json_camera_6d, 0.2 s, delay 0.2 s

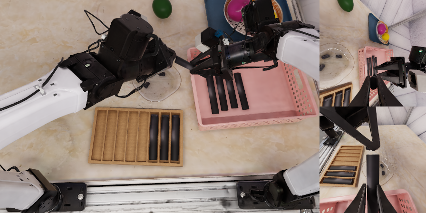R 94 -108 643, -87 18 46, 0 -93 36, 20. L 22 -125 597, 60 -30 74, 69 -29 -67, 11. Camera 710, 1 -36 -93
{"right": {"position": [0.094, -0.108, 0.643], "rotation": [-0.499, -0.313, -0.808, -0.004, -0.932, 0.364], "gripper": 0.020}, "left": {"position": [0.022, -0.125, 0.597], "rotation": [-0.410, -0.912, -0.033, 0.689, -0.285, -0.667], "gripper": 0.011}}

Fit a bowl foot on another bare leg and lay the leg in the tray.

{"right": {"position": [0.085, -0.113, 0.626], "rotation": [-0.436, -0.284, -0.854, -0.036, -0.943, 0.332], "gripper": 0.000}, "left": {"position": [0.031, -0.109, 0.611], "rotation": [-0.376, -0.927, 0.008, 0.702, -0.291, -0.650], "gripper": 0.000}}
